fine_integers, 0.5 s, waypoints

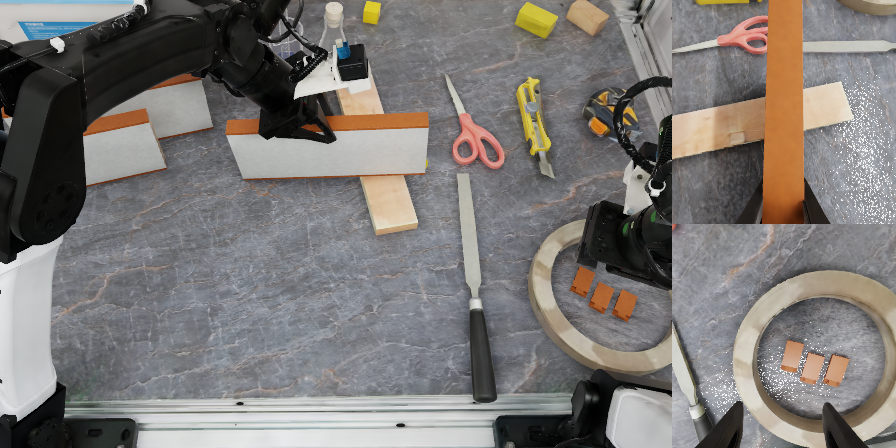R 198 -341 97, 28 -3 -96, -31 -95 -6, 54. L 379 -12 111, -1 -63 -78, -100 3 -1, 22. Camera -119 -8 727, 50 -2 -87, -1 -100 2
19838,-34136,9688,-30528,4985,-4392,5440,37949,-1195,11077,17967,-18608,6518,2199

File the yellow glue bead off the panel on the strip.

17005,-25379,8941,-31584,2855,-7036,5440,37082,-55,8458,18589,-18528,5273,0
